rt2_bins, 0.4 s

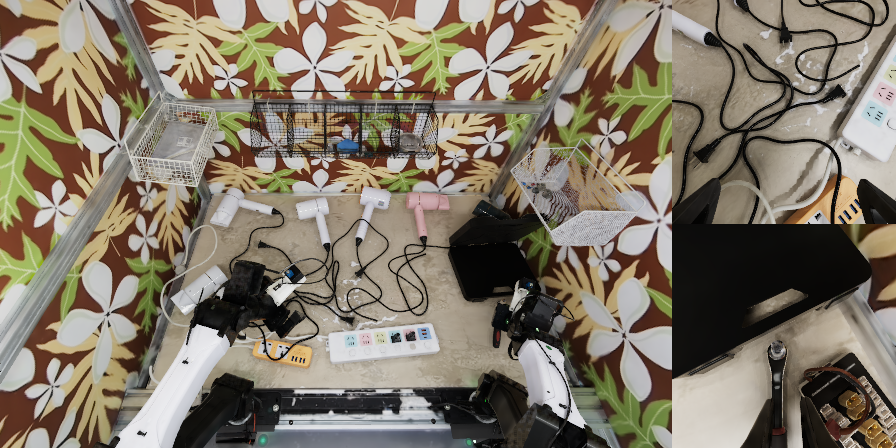R 218 -424 59, 55 -31 -78, -42 -91 6, 21. L 210 181 155, 39 -48 -78, -77 -64 1, 95. Camera -108 68 887, 62 -1 -78, -1 -100 0

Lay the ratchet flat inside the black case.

0 128 128 128 127 128 127 200 128 128 128 128 128 128 0
